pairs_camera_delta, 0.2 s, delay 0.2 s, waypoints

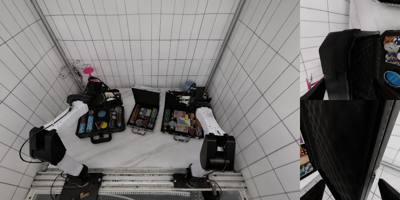R 285 -13 881, 21 -20 96, 5 -98 -22, 84. L -284 -33 885, 7 -17 98, 8 98 17, 76. Camera 881, -1 -66 -76

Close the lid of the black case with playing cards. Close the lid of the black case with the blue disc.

R: position x=-7 y=+8 z=+2 rotation rx=-11.8 ry=-4.7 rz=+3.7 grip=-12 | L: position x=+3 y=+40 z=-12 rotation rx=-5.9 ry=+0.8 rz=-2.8 grip=-15
